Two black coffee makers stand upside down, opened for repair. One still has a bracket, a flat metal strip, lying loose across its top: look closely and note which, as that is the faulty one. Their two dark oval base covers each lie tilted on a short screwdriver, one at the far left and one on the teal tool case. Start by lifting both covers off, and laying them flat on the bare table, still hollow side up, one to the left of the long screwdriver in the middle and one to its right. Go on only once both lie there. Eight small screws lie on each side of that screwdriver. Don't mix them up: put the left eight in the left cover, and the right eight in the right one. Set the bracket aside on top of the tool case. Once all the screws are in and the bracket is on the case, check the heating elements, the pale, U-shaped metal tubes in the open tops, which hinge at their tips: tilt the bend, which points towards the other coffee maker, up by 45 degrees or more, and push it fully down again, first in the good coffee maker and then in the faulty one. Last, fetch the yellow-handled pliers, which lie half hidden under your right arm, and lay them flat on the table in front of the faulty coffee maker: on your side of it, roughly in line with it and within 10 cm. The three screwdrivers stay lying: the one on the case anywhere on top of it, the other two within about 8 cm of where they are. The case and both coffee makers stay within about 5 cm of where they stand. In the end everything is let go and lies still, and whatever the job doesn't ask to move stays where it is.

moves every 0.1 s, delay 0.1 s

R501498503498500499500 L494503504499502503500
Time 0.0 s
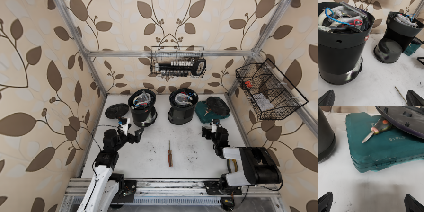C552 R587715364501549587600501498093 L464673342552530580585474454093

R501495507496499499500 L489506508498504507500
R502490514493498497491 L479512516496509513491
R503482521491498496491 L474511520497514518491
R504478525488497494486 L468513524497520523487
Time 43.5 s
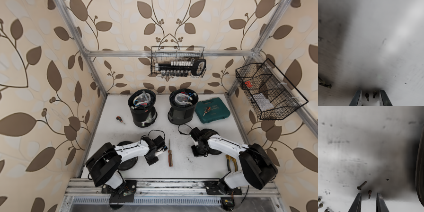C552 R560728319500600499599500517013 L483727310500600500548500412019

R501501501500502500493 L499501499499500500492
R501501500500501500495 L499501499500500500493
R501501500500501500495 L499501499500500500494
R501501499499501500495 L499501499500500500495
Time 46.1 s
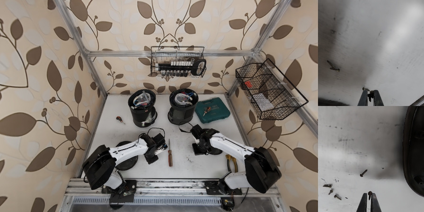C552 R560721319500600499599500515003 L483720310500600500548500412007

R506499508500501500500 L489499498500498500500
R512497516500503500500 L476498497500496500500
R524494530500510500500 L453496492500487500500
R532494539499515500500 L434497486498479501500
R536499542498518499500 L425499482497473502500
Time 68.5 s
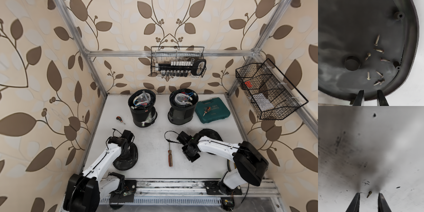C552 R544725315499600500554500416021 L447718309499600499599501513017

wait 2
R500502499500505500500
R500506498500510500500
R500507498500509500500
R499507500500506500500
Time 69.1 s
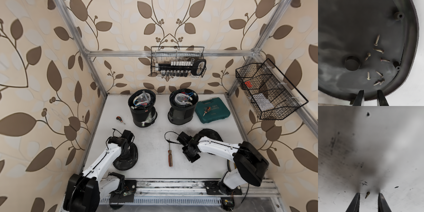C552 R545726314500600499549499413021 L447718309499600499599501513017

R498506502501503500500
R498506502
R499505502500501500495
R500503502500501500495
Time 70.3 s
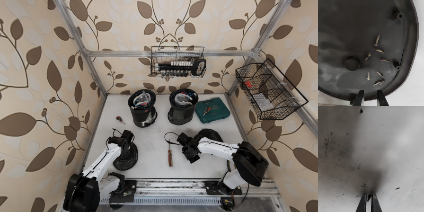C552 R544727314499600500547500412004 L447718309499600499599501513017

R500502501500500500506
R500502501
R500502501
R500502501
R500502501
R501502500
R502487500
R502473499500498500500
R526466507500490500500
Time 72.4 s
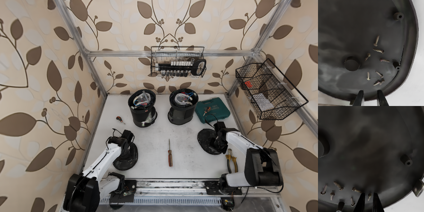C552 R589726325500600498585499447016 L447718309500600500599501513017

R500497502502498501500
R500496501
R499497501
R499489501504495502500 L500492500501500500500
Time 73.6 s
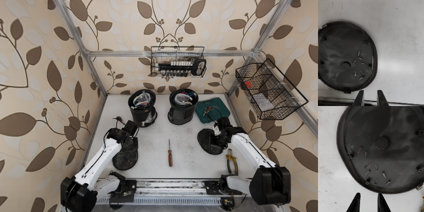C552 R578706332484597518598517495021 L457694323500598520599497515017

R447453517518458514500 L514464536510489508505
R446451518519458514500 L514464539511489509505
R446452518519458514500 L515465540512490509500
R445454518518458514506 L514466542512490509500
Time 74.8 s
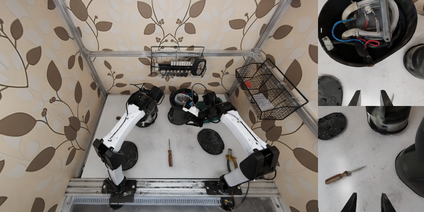C552 R534669352432572511528512595029 L480656367484582555595497532027

R460463500513465513505 L506497540508493509500
R469471494508472511500 L500507529505494509500
R476477492505478509500 L498512522503495508500
R484486487501485506500 L496512513502496507500
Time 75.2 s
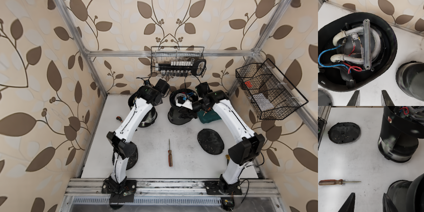C552 R524661356425566500500500600034 L484655377479577560593498536027

R489489487499491505500 L496508510502497505500
R492491488498494505500 L496506508502497504500
R493491490498496505500 L496506507501497504500
R493491492498496505500 L496507507501497504500
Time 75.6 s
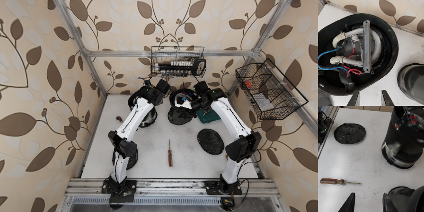C552 R524660354424565496494499600034 L483655378478577560593499536027

R493492492498497504500 L496507507501497504500
R494493494499498504500 L497507506501498503500
R495495496499498503500 L499507505500498503500
R498497498 L500505503
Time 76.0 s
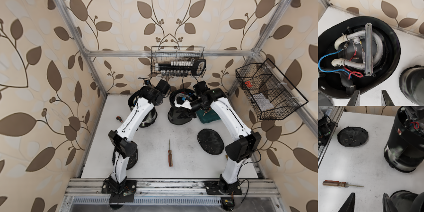C552 R522659353422563494492500600034 L482657379474576560593502538027

hold
L500497499
L500494498
L500495498
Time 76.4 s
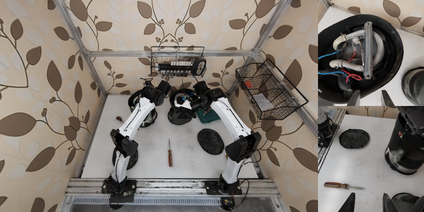C552 R522658352422562493491501600034 L483658380473575560592503539027

L500496498
L499498497
L499499497
L500499498
L500499498
L500499498
L500498498
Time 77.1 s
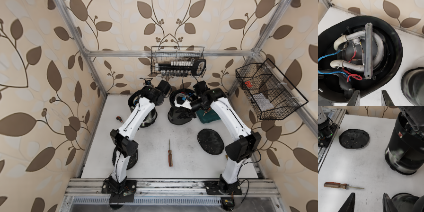C552 R522658352422562493491500600034 L483658380473575560592502539027

L500499499
L497502503
L495505506
L493509511
L492508514
L494506514502501497500
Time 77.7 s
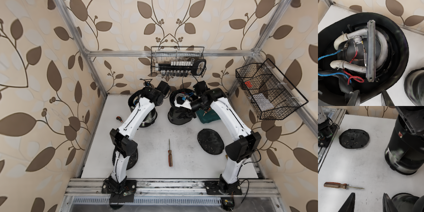C552 R522658352422562493491500600034 L480662382470576558591505540027

L497503513503502497500
L500501511503502497500
L501501509503502497500
L501502509502502497500
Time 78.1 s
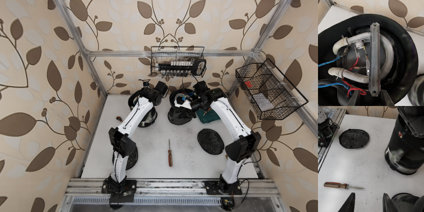C552 R522658352422562493491500600034 L479664384470575559591504541027

L500503508501502497500
L500503508501502497500
L501502506501502497500
L502501504501503497500
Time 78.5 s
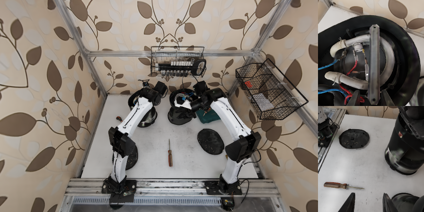C552 R522658352422562493491500600034 L478666386470575559591504541027

L502498503501503497500
L502496502501502497500
L502496503501502497500
L502497502501502498500
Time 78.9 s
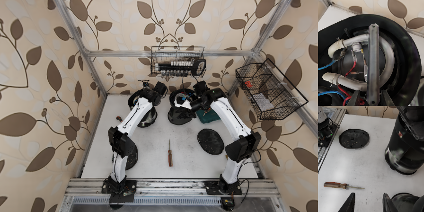C552 R522658352422562493491500600034 L478666386471575559592503540027

L502496502
L501497501
hold
hold
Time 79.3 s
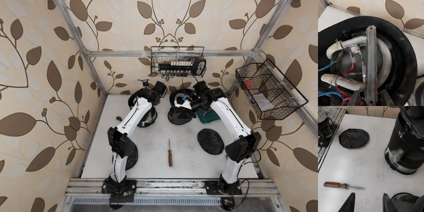C552 R522658352422562493491500600034 L479665386473575560592501539027

hold
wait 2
L500501500499500500492
L500501500500500500492
L500500500500500500485
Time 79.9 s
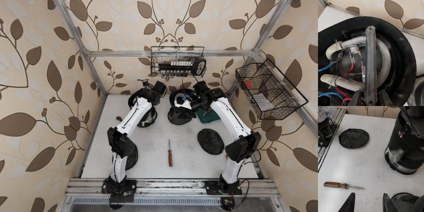C552 R522658352422562493491500600034 L479665386474575560592501538020

L500500500500500500487
L500500500500500500490
L500500500500500500491
L500500500500500500495
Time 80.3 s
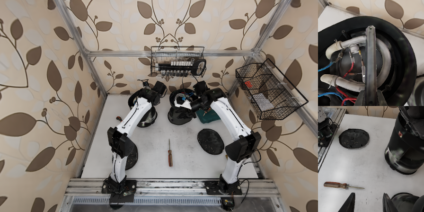C552 R522658352422562493491500600034 L479665386474575560592501539014

L500500500500500500495
L498492498502500499495
L497484496503500498490
L496477493505500497490
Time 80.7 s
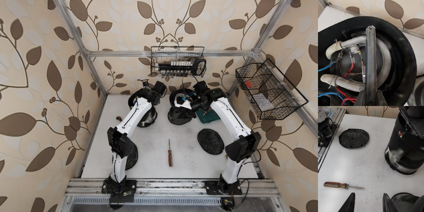C552 R522658352422562493491500600034 L478665386474575561592501538014

L495472492506500496490
L496479494504500497490
L498489497
hold
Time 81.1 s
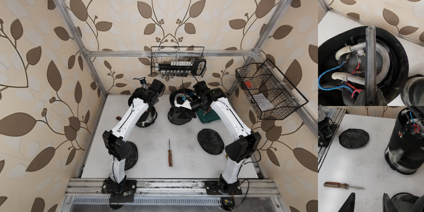C552 R522658352422562493491500600034 L477657384477572565592495538014

hold
hold
hold
hold
L501502501
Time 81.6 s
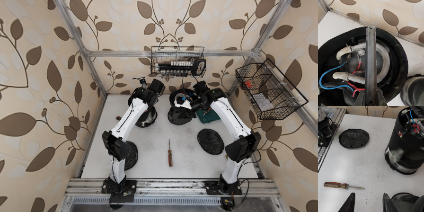C552 R522658352422562493491500600034 L477657384477572565592495538014

L501503501
L501504501
L501504502
L501504502
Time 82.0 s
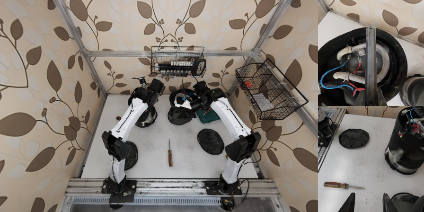C552 R522658352422562493491500600034 L477656384477572565592495538014

L501504502
L501504501
L500503501
hold
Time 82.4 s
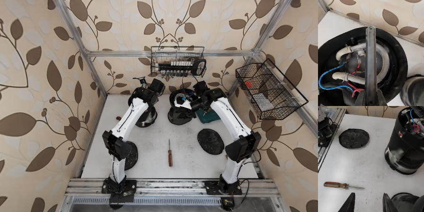C552 R522658352422562493491500600034 L477657384477573565592495538014

hold
L499499498501504500490
L499497496501508500490
L499493489502517500490
L499479483506526497490
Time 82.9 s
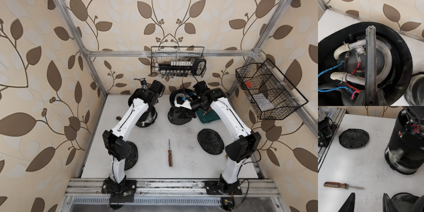C552 R522658352422562493491500600034 L477662383478575562594500533014

L504470475509537495490
L511468473512545494490
L522477474512552494490
L531488476512556495490
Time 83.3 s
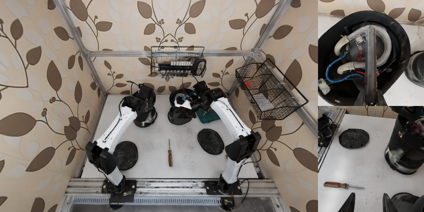C552 R522658352422562493491500600034 L474659373504574567600496498014

L536495478511558495490
L538496476511559495490
L538494473512559494490
L537492469513560493490
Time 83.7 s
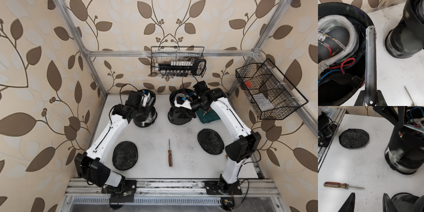C552 R522658352422562493491500600034 L480664367539573556586493450014

L536492465513560493490
L534493462513560492490
L532498461510556493490
L528502463507552494490
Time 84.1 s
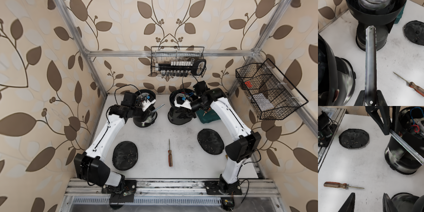C552 R522658352422562493491500600034 L488665359566568533548495413014

L523499469506543494490
L517495472506535494490
L512492477504523494490
L508491483503515494490
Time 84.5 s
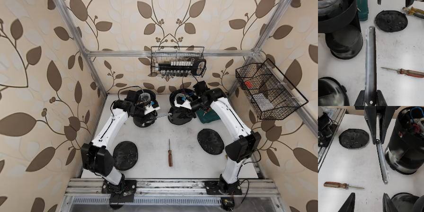C552 R522658352422562493491500600034 L492668353574566511515499401014

L506490487501509495490
L505490491500506495490
L505491493500504495490
L505492494500503495490
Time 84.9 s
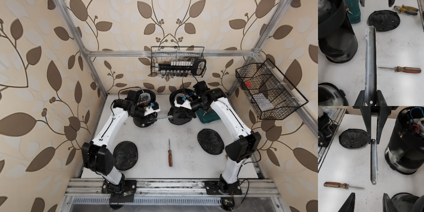C552 R522658352422562493491500600034 L493667351576565507510500400014

L504494495500502496490
L503495496500501497490
L502496497
L501498498
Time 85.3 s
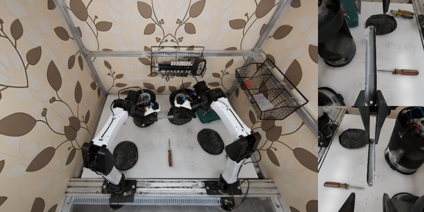C552 R522658352422562493491500600034 L494665351578562505508499400014

L500498498
hold
hold
hold
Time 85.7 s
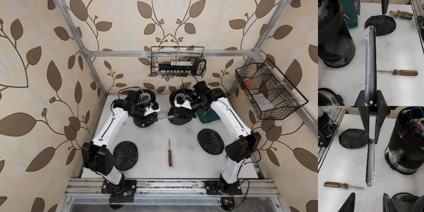C552 R522658352422562493491500600034 L494665350578562505508499400014

hold
hold
hold
hold
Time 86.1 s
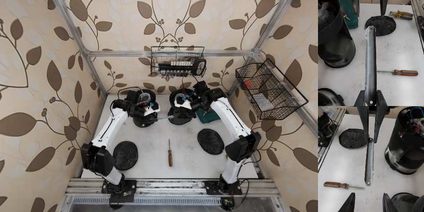C552 R522658352422562493491500600034 L494665350578562506508499400014

hold
R491503500
R485506499500501499500
R480508499
R483508499
R486506501
R488504503
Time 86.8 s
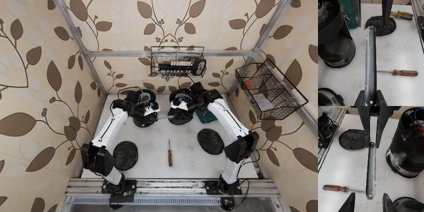C552 R517660352422562493491500600034 L494665350578562506508499400014

R488505502
R488506501
R488507501
R488507501
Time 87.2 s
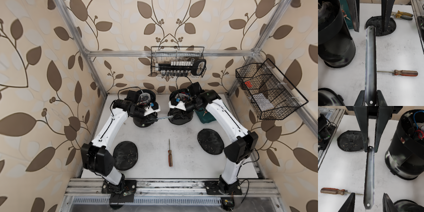C552 R514660352422562494491499600034 L494665350578562506508499400014

R488507501
R491507501
R494508502
R496507502
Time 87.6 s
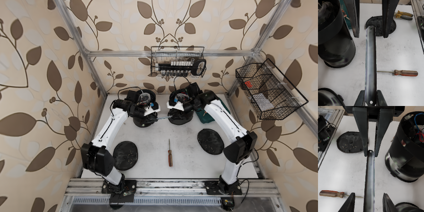C552 R512660351422562494491499600034 L494665350578562506508499400014

R496507502
R497507501
R497507501
R497505501
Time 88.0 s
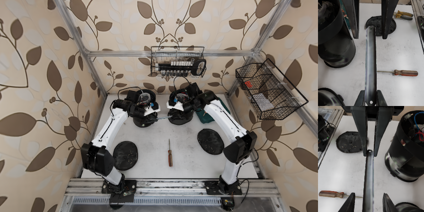C552 R512661352422563494492500600034 L494665350578562506508499400014

R497502501
hold
hold
hold
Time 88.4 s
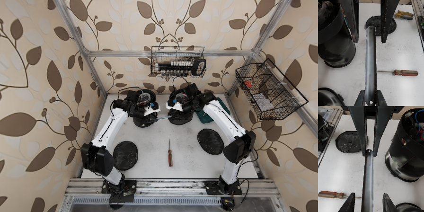C552 R511662352422563494492500600034 L494665350578562506508499400014

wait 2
R501500499500500500492
R500500499500500500492
R500500499500500500484
R500499500500500500484
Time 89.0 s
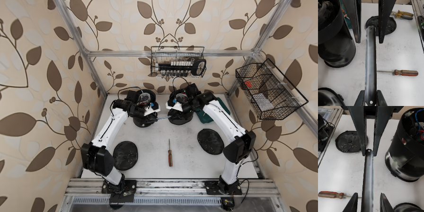C552 R511662352422563494492500600022 L494665350578562506508499400014

R500499500500500500486
R501498500500500500490
R501498500500500500490
R501498500500500500494
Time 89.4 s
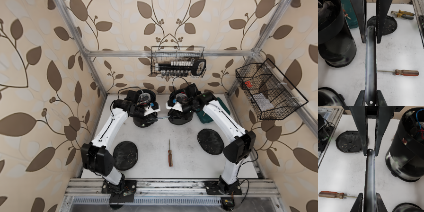C552 R511662352423563493492501600014 L494665351578562507509500400014

R501498501500500500494
R500498500500500500494 L500500499499501500519
R500498500 L500500499499501500519
R500498501 L500500499499501500516
